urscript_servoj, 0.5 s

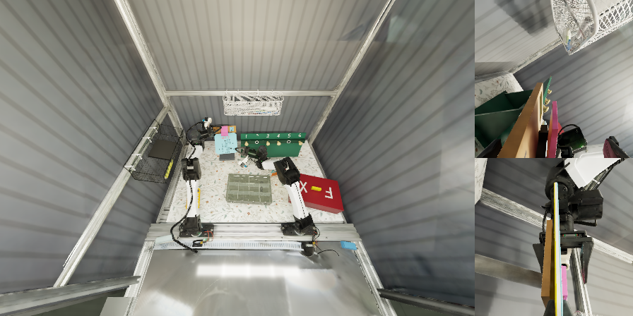R joints 24 139 88 65 -50 -109, 491 60 177, 25 95 16, -50 -1 86, 4. L joints 3 153 131 58 75 -94, 608 173 264, 26 -96 14, -53 -2 85, 76. Camera -147 49 897, 61 1 -79, -1 -100 -2
servoj([0.4219, 2.4227, 1.5360, 1.1360, -0.8749, -1.8962]) # right
rq_move(245) # right
servoj([0.0583, 2.6679, 2.2897, 1.0177, 1.3156, -1.6465]) # left
rq_move(48) # left

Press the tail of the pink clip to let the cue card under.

servoj([0.4223, 2.4270, 1.5368, 1.1497, -0.8937, -1.8940]) # right
rq_move(255) # right
servoj([0.0581, 2.6677, 2.2925, 1.0153, 1.3110, -1.6331]) # left
rq_move(47) # left
